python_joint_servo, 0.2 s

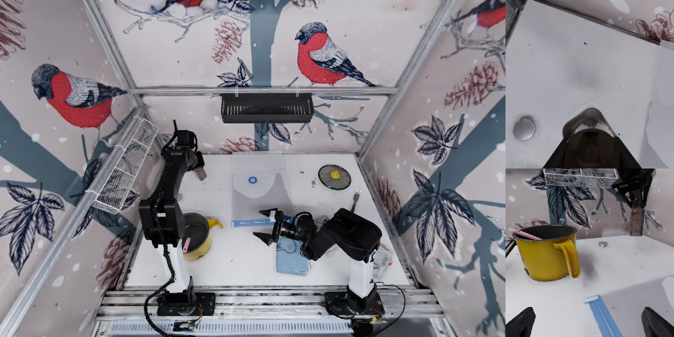R joints 40 114 29 84 -33 -2, 263 36 116, 28 96 -1, 96 -28 -1, 90. L joints 2 117 111 -51 -2 -16, 518 327 185, 53 7 -85, 29 -95 10, 39. Camera -98 64 897, 64 0 -77, -1 -100 0
right.servo_j([0.694, 1.990, 0.498, 1.472, -0.579, -0.026])
right.gripper.move(0.090)
left.servo_j([0.041, 2.043, 1.943, -0.897, -0.038, -0.277])
left.gripper.move(0.039)

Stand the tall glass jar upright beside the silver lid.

right.servo_j([0.694, 1.995, 0.501, 1.465, -0.581, -0.026])
right.gripper.move(0.091)
left.servo_j([0.155, 2.265, 2.205, -1.003, -0.084, -0.203])
left.gripper.move(0.000)
